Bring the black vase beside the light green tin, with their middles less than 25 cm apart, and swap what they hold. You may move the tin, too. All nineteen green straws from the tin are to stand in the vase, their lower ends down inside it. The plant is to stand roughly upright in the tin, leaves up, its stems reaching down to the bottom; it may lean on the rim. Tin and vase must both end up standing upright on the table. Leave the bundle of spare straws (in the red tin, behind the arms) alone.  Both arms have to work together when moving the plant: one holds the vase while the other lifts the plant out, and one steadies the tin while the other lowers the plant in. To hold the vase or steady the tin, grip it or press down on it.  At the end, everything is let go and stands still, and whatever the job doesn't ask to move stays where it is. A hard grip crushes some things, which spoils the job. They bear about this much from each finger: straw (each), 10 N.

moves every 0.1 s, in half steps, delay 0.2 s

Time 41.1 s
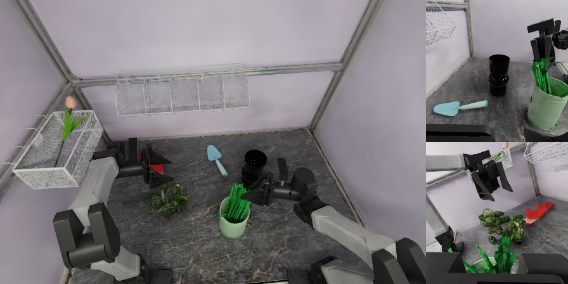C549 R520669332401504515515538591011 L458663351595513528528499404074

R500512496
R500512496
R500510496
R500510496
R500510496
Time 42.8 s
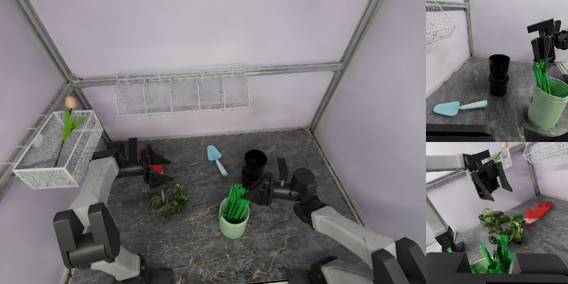C549 R520671332401506515516540590013 L458663351595513528528499404074

hold
hold
hold
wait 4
R500496500502500500508
R500496500502500500508
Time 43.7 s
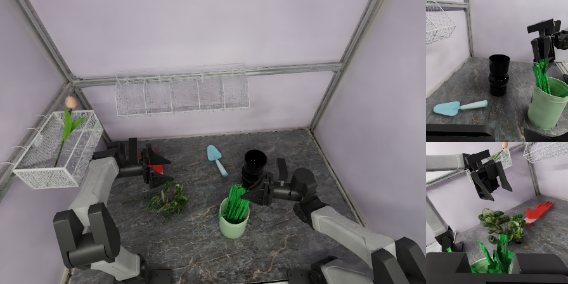C549 R520671332401506515516540590013 L458663351595513528528499404074

R500494500502500500494
R498492502504500500488
R498490502504500500495
R500492502
R500492502
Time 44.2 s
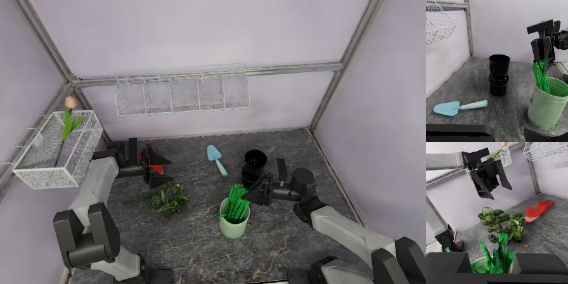C549 R520672331401506514516540590011 L458663351595513528528499404074

R500492502
R500492502
R500492502
R500492502
R500492502
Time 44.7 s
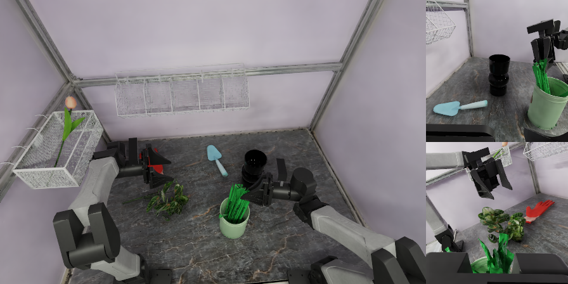C549 R520671331401507514516540590011 L458663351595513528528499404074

R500492500
R500494500
R500494500
R500496500
R500496500
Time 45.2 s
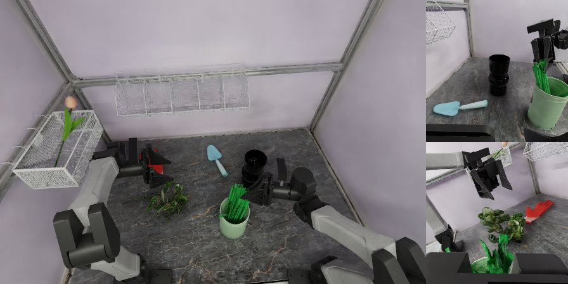C549 R520671332401507514516540590011 L458663351595513528528499404074

R500496500
hold
hold
R500498502500500502516
R500498502500500502516
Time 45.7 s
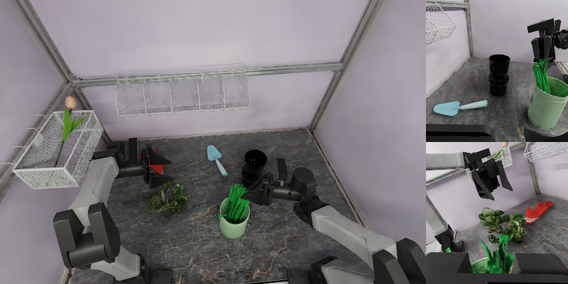C549 R520671331401507514516539591011 L458663351595513528528499404074

R506498500500500502511
R512498499
R510500499
R508500499
R506504496
